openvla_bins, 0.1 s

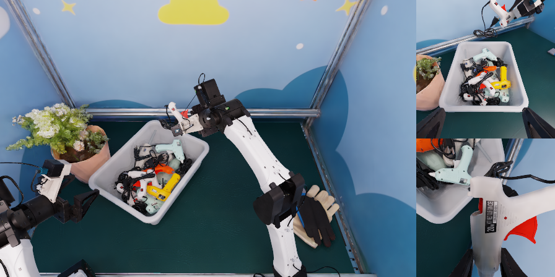R -34 -62 844, -33 1 94, -35 -93 -11, 32. L -334 127 641, 44 -31 84, 87 38 -32, 91. Camera 895, 1 -65 -76

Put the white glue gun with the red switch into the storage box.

123 133 139 131 126 120 0 128 128 128 128 128 128 255
